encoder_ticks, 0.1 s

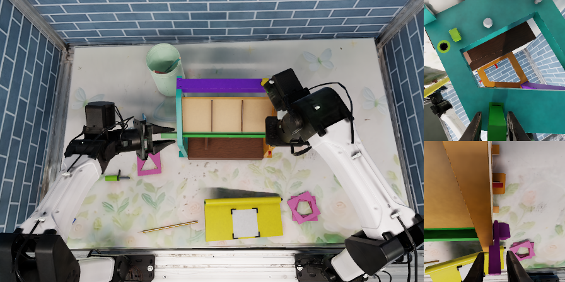R joints 27 110 111 -86 3 26, 342 -146 198, 10 0 -100, -2 -100 0, 25. L joints -2 97 61 -23 58 -94, 361 147 160, 23 -86 -45, 88 -1 47, 29. Camera 154 18 868, 26 2 -97, -1 -100 -2
2354,3302,3313,1068,2079,2349,25,2027,3146,2743,1781,2713,983,29

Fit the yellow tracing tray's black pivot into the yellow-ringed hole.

2356,3301,3315,1063,2079,2349,26,2026,3140,2741,1784,2703,988,30
